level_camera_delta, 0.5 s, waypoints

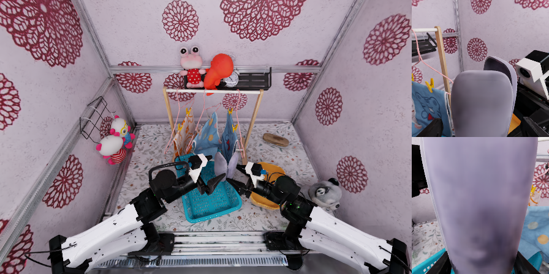R 103 592 314, -86 2 51, 51 -2 86, 62. L 31 523 304, 85 -2 53, 53 1 -85, 81. Camera 896, 0 76 64, 100 0 0

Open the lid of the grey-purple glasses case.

R533531500495504472495 L432517492498483506495
